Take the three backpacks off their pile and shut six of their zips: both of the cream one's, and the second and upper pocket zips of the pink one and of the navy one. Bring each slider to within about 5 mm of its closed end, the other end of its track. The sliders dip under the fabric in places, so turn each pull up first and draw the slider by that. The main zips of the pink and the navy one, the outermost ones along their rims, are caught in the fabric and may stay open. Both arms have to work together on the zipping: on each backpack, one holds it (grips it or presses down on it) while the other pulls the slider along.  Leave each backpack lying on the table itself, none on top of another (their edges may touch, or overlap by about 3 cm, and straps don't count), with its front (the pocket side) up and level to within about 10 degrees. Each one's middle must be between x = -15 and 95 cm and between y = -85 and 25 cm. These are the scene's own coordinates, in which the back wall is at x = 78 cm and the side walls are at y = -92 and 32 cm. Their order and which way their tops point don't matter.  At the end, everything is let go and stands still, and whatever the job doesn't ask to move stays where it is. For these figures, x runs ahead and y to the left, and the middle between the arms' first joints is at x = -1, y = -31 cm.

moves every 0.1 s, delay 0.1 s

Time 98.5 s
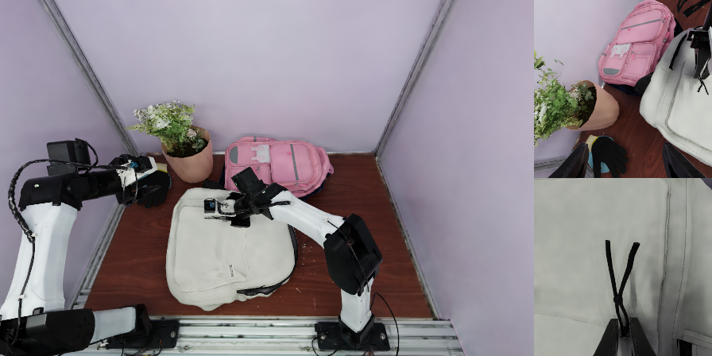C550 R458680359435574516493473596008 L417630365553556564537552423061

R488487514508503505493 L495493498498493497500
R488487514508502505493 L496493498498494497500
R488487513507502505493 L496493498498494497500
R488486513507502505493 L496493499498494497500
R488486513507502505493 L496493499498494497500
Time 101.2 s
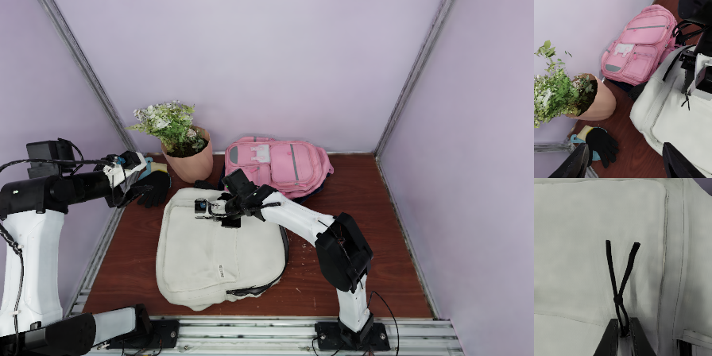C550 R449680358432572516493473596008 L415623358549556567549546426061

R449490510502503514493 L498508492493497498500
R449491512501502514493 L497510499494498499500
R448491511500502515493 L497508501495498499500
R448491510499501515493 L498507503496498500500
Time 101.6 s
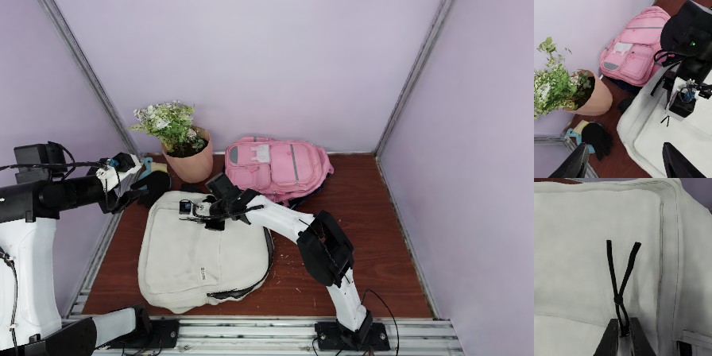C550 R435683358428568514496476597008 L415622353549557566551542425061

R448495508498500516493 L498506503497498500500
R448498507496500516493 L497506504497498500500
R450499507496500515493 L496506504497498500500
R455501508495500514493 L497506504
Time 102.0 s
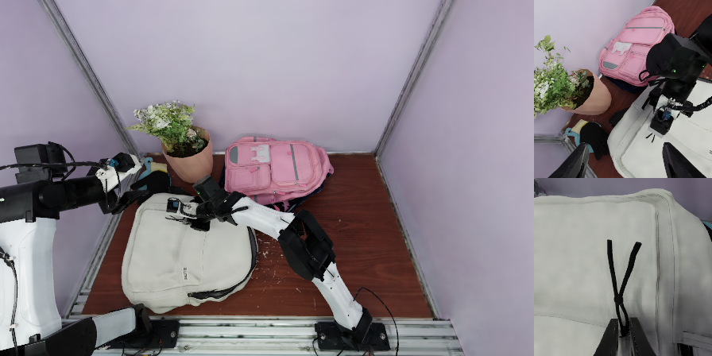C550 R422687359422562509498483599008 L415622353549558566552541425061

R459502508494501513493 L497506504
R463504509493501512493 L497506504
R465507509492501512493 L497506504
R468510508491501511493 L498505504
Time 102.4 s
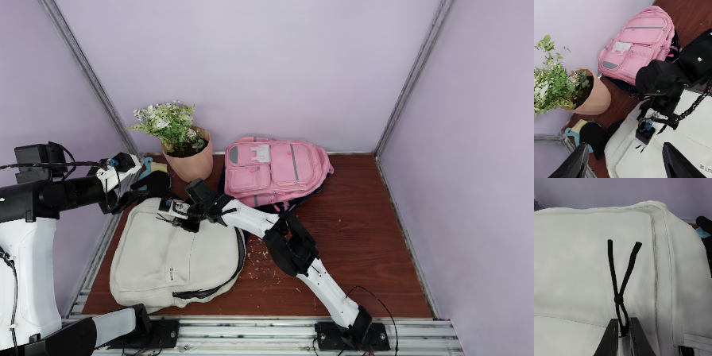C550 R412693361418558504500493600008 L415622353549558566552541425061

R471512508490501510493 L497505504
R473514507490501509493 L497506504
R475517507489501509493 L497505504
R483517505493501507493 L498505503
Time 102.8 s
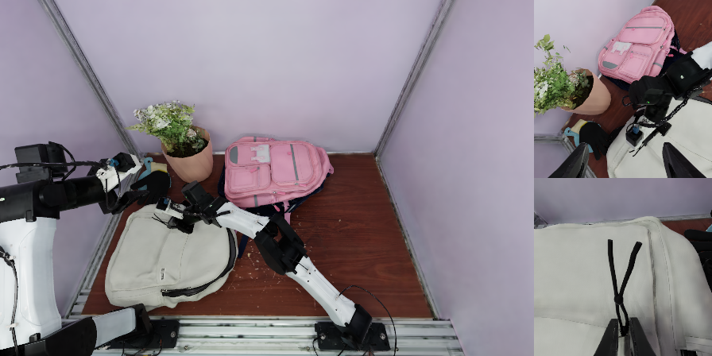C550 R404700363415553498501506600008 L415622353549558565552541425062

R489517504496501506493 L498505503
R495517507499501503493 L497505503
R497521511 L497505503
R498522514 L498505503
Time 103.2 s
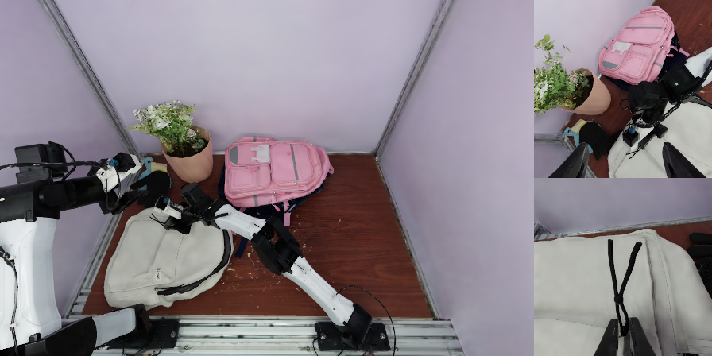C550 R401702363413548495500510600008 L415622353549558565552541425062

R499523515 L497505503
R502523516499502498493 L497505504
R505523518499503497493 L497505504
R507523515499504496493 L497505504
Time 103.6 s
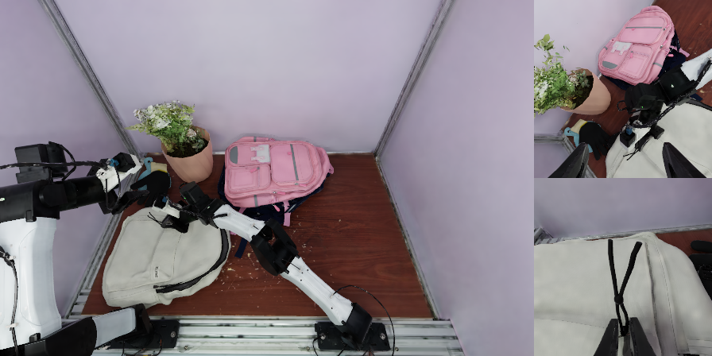C550 R398702365411545493498510599008 L415622353549558565552541425062

R508522513499504496493 L498505503
R507517509499504496493 L497505503
R507513507499504496493 L498505503
R507511506499504496493 L498504503
R507508505499504496493 L498504503
R507506503499504496493 L497504503
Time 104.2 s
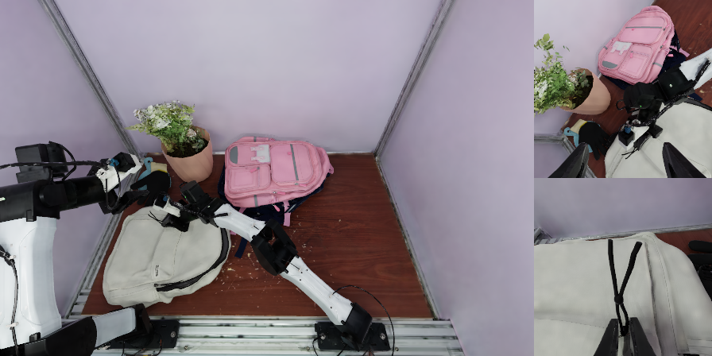C550 R398702366411545493498510599008 L415623353549558565552540425062

R507503503499504496493 L497504503
R507500502499504496493 L498504503
R506499502499503496493 L498504502
R506499502499503496493 L498504503
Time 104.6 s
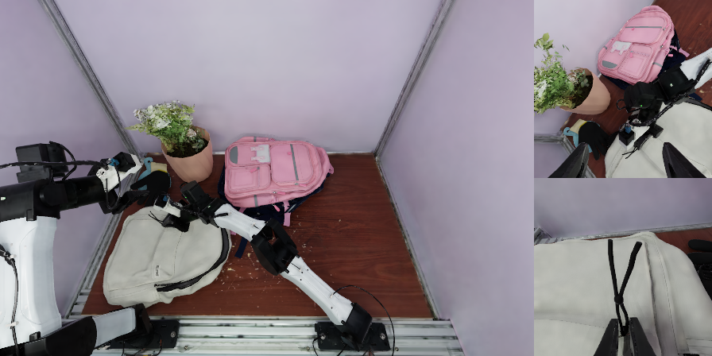C550 R399702365411546494498510599008 L415623353549558565552540425062

R505499503499503497493 L497504502
R505499503499503497493 L498504503
R505499503499503497493 L498504502
R505499502499503497493 L498504502
R505499502499503497493 L497504503
R505499502499503497493 L498504502
R505499503499503497493 L498504502
R505499503500503497493 L498504502
R504499502499503497493 L498504502
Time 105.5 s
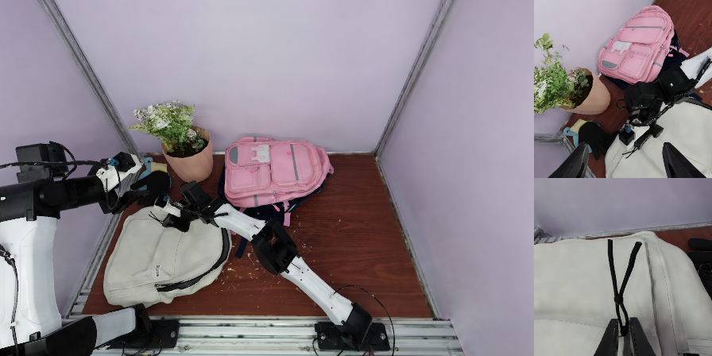C550 R399702365412546494499510599008 L415623353549558565552540425062

R504500502499503498493 L498504503
R504499503499503498493 L498504502
R503499503500503498493 L498503502
R503499502 L498503502
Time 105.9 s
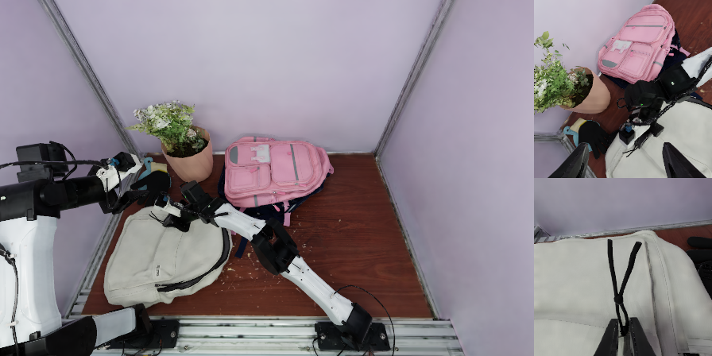C550 R400702365412547494499510599008 L414623354548559565553540425062

R503499503 L499503502
R503499503 L499503502
R503499503 L499502502
R502499503 L498502502
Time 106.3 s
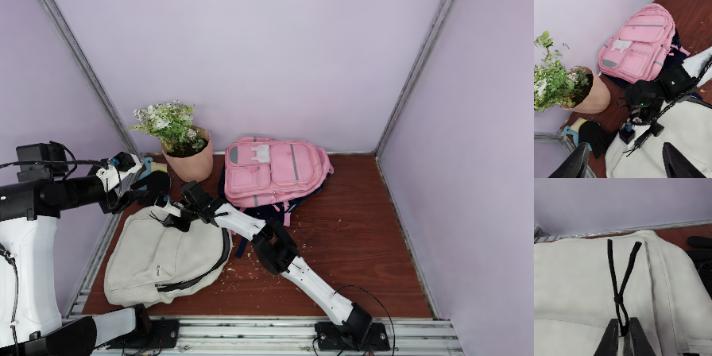C550 R400702365412547495499510599008 L414623354548559565553540425062

R503499503 L499502502
R503499503 L499502501
R503499504 L499502501
R502499503 L499502501
R502499503 L499502501
R502499503
R503499504 L499502501
R503503505 L499502501
R503506506 L499502501
R502508506
R502509508
R502511510
R503512512
R502512513
R502512513
R502513511
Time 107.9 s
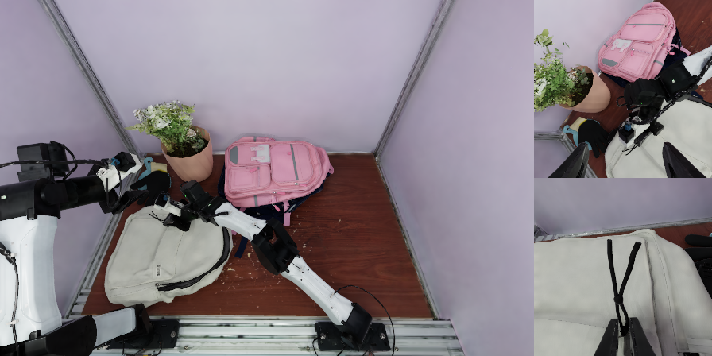C550 R400702366413548495500510599008 L414624354548559565553540425062

R502513510
R501513508
R501513508
R501513508
R501512508
R501512508
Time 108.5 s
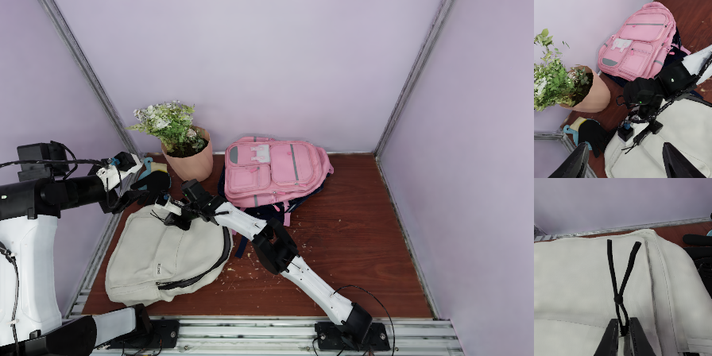C550 R400702367413549496501510599008 L414624354548559565553540425062

R501512507
R501512507
R501512507
R501512506
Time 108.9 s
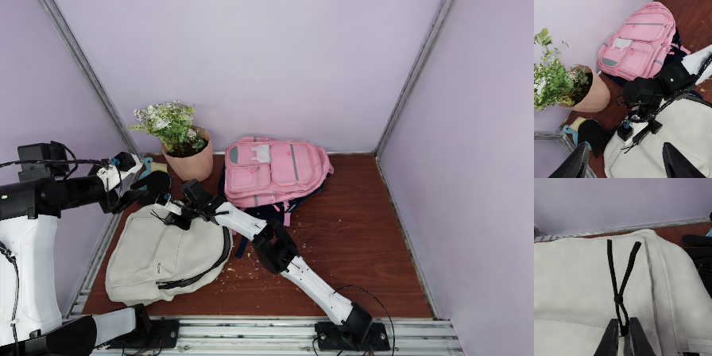C550 R400702367412548496501510599008 L414624354548559565553539425062

R501512506
R501512506
R501512506
R501512506
R501512505
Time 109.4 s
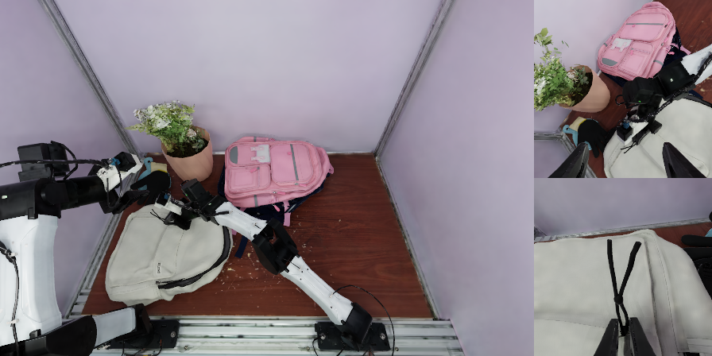C550 R400702368412548496501510599008 L414624354548559565553539425062

R501512505
R501512505
R502512506
R502512505
R501512505
R501512505
R502512506
R501512505
R501512505
R501509504500500500515 L500500500501500500471
R500505502500500500515 L500499500501500500471
R500502501500500500513 L500499500501500500484
R499499500 L501497499
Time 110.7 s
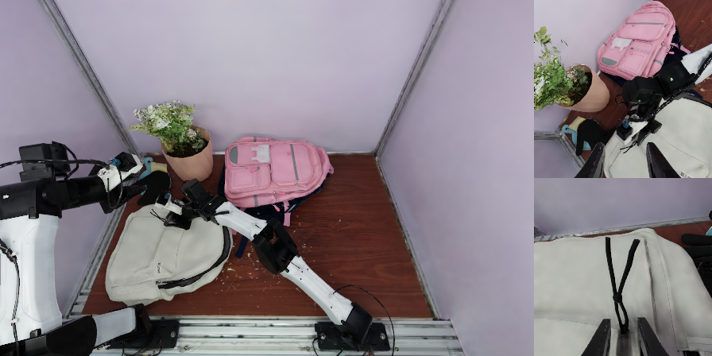C550 R400702368413549496501511599021 L414624354548560565553539425034

R500486500502500502500 L501497499
R502474501503500504500 L501498499
R506463502503500505500 L500498499
R508449504504500506500 L500498498
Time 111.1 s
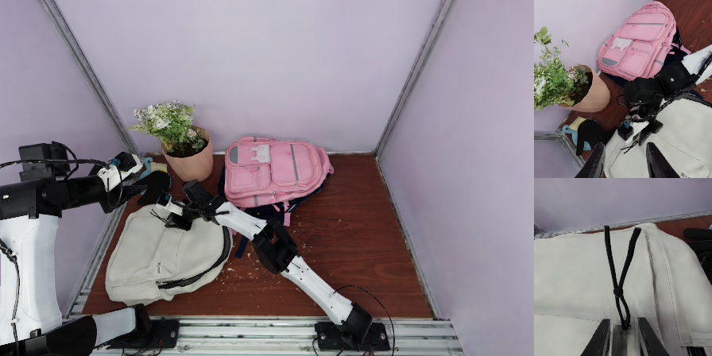C550 R401704367414550495501513599021 L414624355548559565553539425033

R516439510503501506500 L500497498
R525438512501502504500 L501497498
R523454509 L501497498
R529467508497502499500 L501497498
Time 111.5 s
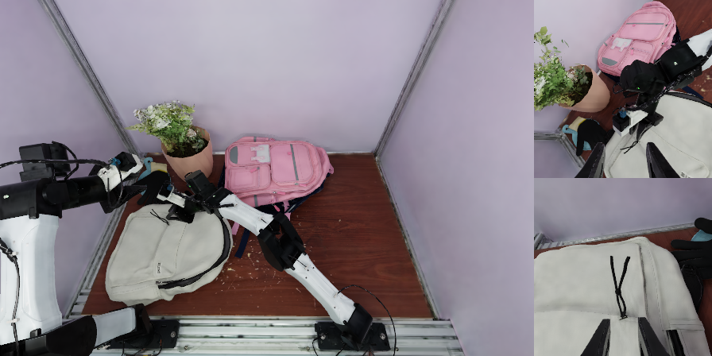C550 R406691370413549497503512599021 L414624355548559565553539425033

R533477506493502496500 L501497498
R539482505490502493500 L501497498
R530481504493501496500 L500497498
R532477502493501497500 L500497498
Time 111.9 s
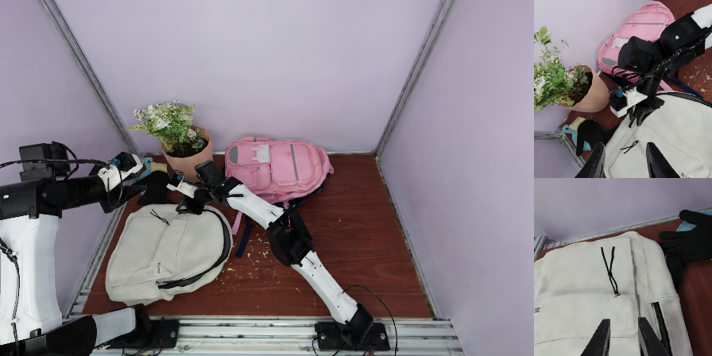C550 R416686374415553497508519598021 L414624355548559565553539425033

R535474498492501497500 L500497498
R540472496490502495500 L501497498
R531475497493501497500 L501497498
R533475496492502497500 L501497498
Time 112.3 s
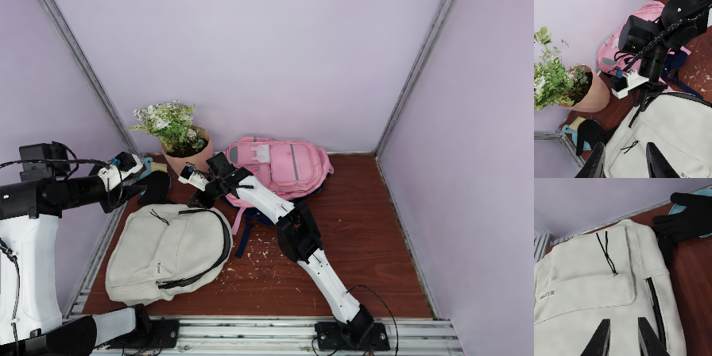C550 R427682376418558495514528595021 L414624355548559565553539425033

R535478493490502497500 L501497498
R540477490488502496500 L501497498
R531478492491501498500 L501497498
R532476491491502498500 L500498498
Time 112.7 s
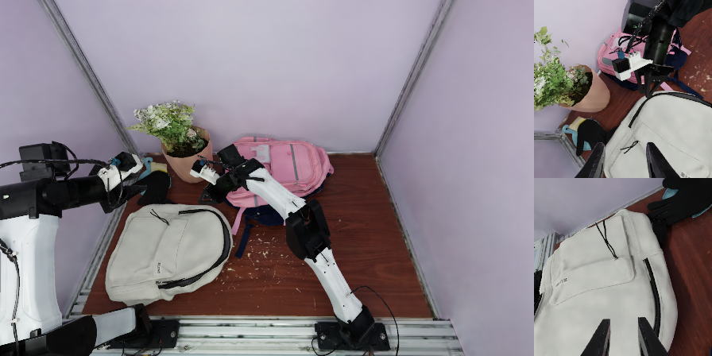C550 R438678376421561493519536591021 L414624355548559565553539425033

R534477487490502497500 L500498499
R540475484488502496500 L500498499
R531477487491501498500
R532477486490502499500
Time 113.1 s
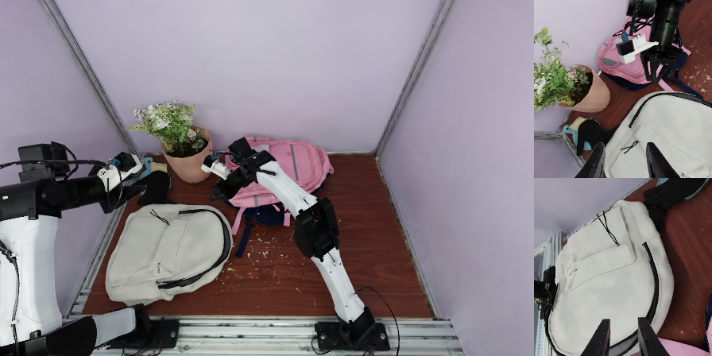C550 R448673375424564490525544586021 L414624354548559565553540425033

R533477482489502499500
R538474478487503498500
R529476483490502499500
R529476481490502500500
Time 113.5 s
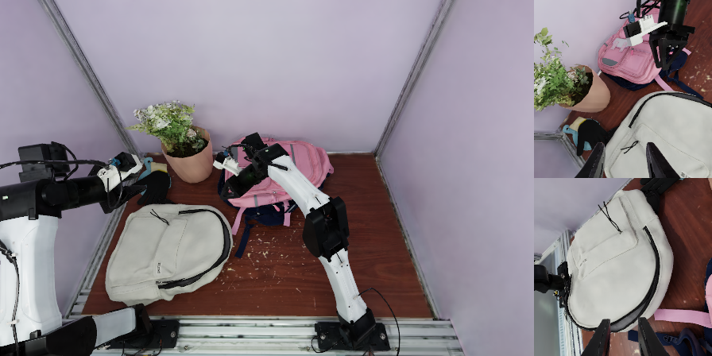C550 R459668372426565487531552579021 L414624354548559565553540425033

R530477478488502499500
R535474474486503499500
R528477479490502500500
R517482483484509499500 L500497515499500498500
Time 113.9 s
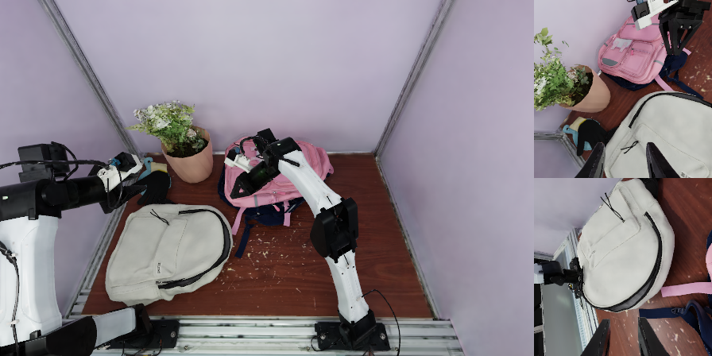C550 R468663369427566483537559572021 L414624354548559565553540425033

R505490487476515497500 L499496530497499496500
R501496490469522495500 L497495543496498494500
R500496492475518496500 L498500536496498494500
R499496493474519496500 L499502535496497494500
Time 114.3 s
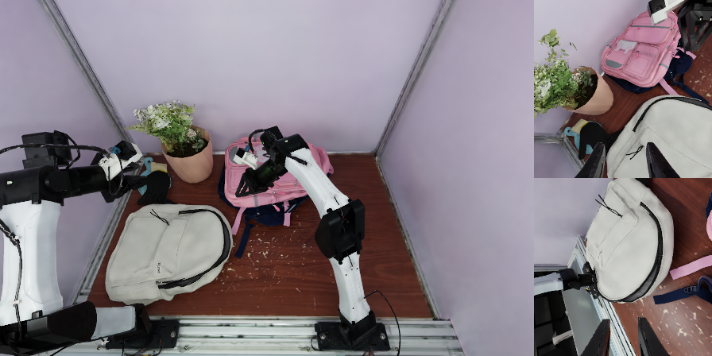C550 R472660367427566482550570552021 L413623362548559565555537425033

R499495493472521496500 L501499536497497494500
R499495494468525495500 L502498545497497493500
R498495494475519496500 L500501537497497494500
R498493494474520496500 L501507538495497494500
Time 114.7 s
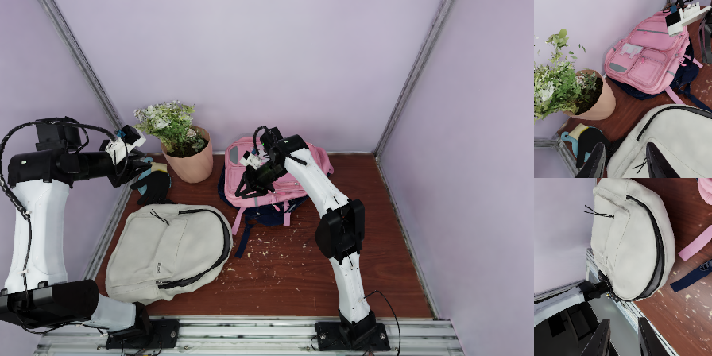C550 R471661367427565480562576520021 L413623373550558564559531425033

R498493494472522496500 L502506538496497494500
R499493495468525495500 L503505546496497493500
R499493495476519497500 L502508536496497495500
R499493495475520496500 L502511537496497494500
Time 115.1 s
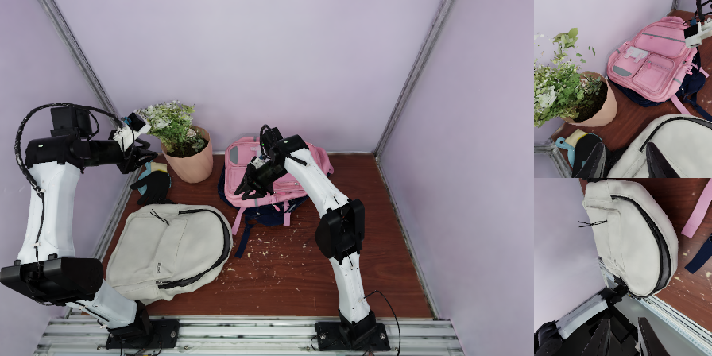C550 R471660367427565479568572485021 L413624385552558563562525426033

R498493494472522495500 L504512537496497494500
R499493494469525495500 L505512545496497494500
R499493495476519496500 L504512536496497495500
R499493495475520496500 L505517536495497495500
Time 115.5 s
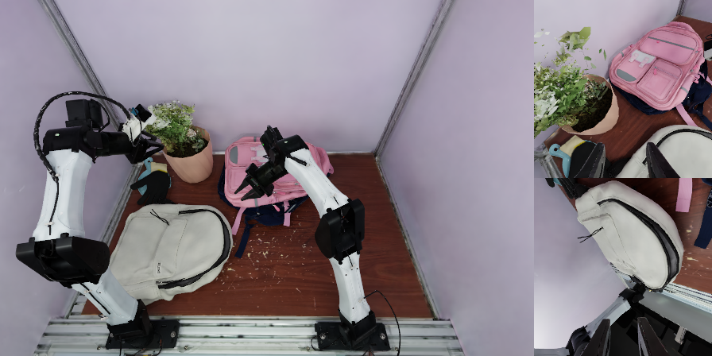C550 R471661366426564479565559452021 L414627395554557562565519427033

R499492495473522496500 L506518536495497494500
R499492495469526495500 L508518543496497494500
R499492495477519496500 L506518535496497495500
R504497502485515496500 L506523534495497495500
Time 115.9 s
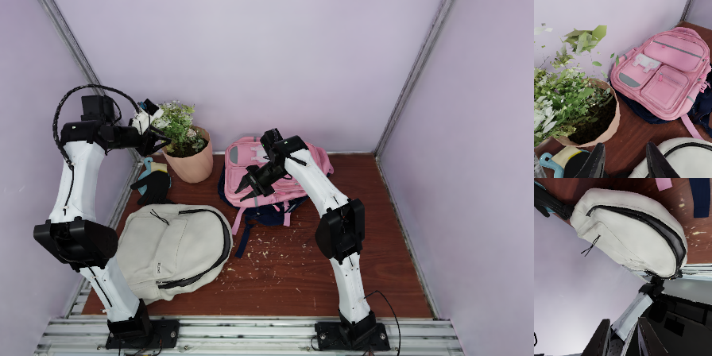C550 R471661366426563478554538425021 L416632406555557561568512427033

R509502510492513495500 L507524534496497495500
R513508515494512493500 L510525541497497495500
R512508514497509494500 L508523533497497496500
R515513518498510492500 L509527532496497496500
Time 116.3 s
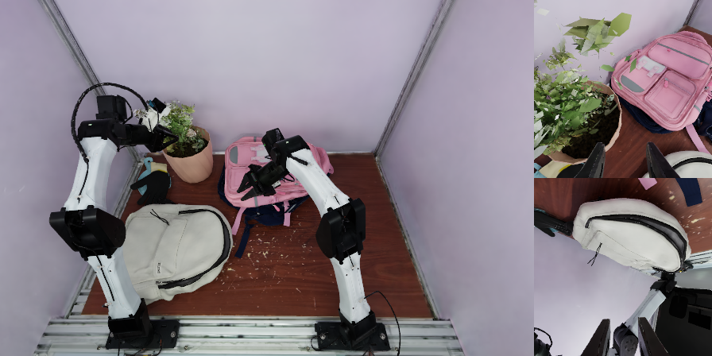C550 R473662368426564480545526415021 L418638415557556560570506428033

R517518520497510491500 L509529531496497496500
R517521521497511490500 L510528533498497497500
R522527526496513488500 L512535533498498498500
R526532528495515486500 L513538531498498498500
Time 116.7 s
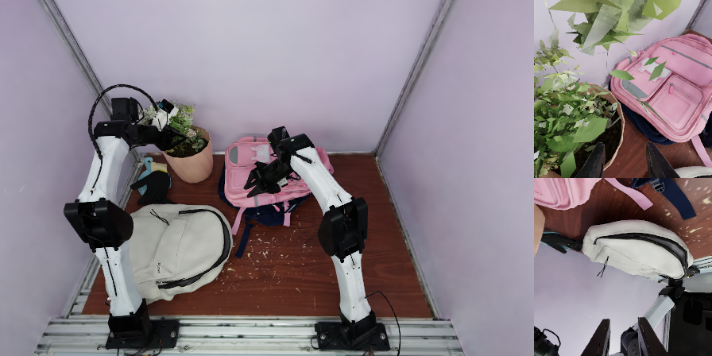C550 R478664373429569486537520410021 L421645423558556559571501429033

R520527523496512488500 L509529524
R523527523495513488500 L510533523
R525527524495514487500 L511542525
R521523519496511490500 L510542522498498501500
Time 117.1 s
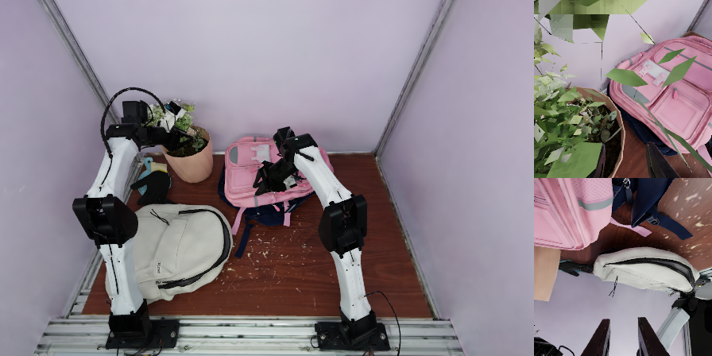C550 R484671380435576492527513404021 L424650427560554559571499429033

R526526520495513488500 L510546523498497501500
R529529520494514487500 L509548524499497502500
R524525516495511489500 L505542521499496502500
R526526516495512489500 L502535518499496502500
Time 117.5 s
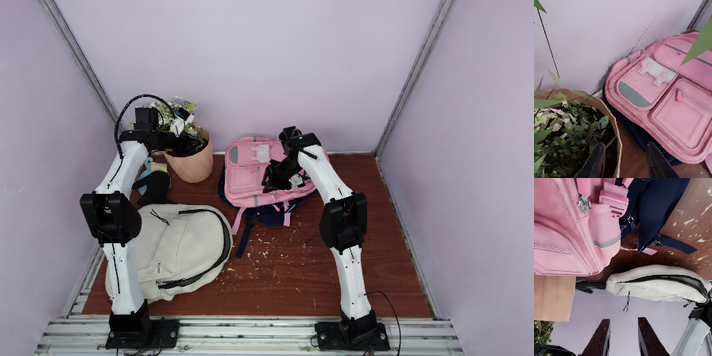C550 R491676387441581497515507401021 L429658430561554558570499428033

R526524514495511489500 L498529514498496502500
R525523513495511489500 L495526512498496502500
R519520510496508491500 L495525511497497502500
R518519507496507492500 L495525511497497502500
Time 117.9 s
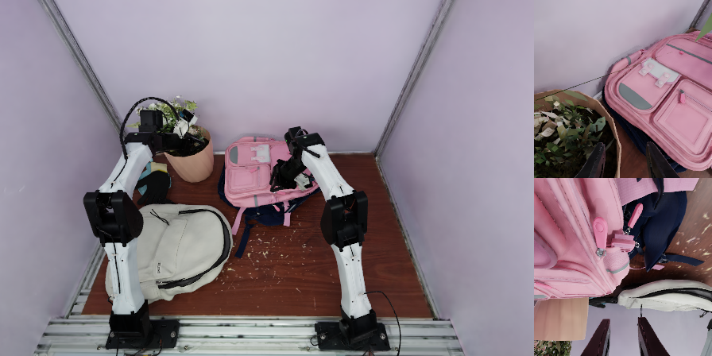C550 R498681391448585500504503400021 L431659431561554559570499428033

R516517506497506493500 L495525510497497502500
R516516506497506493500 L495524510497497502500
R515517505497506493500 L495523510497497502500
R514518505496505494500 L495523510497497502500
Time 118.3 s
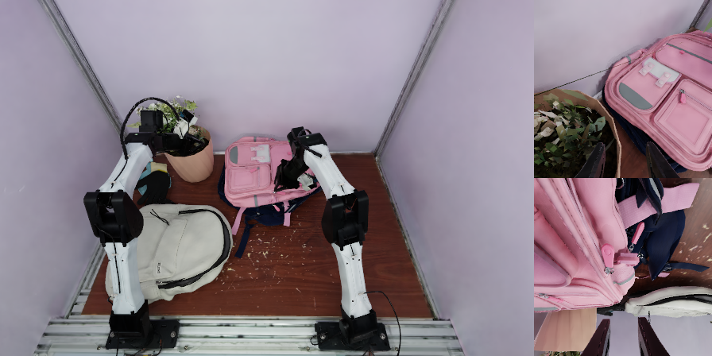C550 R501683393452587502497501400021 L431660432561554559570499428033

R512518504496504494500 L496523510497497502500
R512518504496504494500 L496523510497497502500
R512516504497504494500 L495523510497497502500
R511512503498503495500 L495523510497497502500
